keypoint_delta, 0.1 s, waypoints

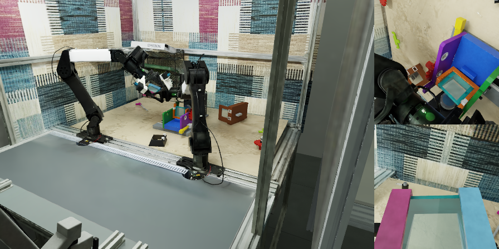R -169 378 1417, -93 8 36, 34 -17 92, 87. L -153 332 1283, 71 70 -2, -69 70 20, 74. Camera 576, 0 37 93, 100 0 0

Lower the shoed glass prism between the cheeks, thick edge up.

R500500499504497514496504490 L500500500495504500502499499
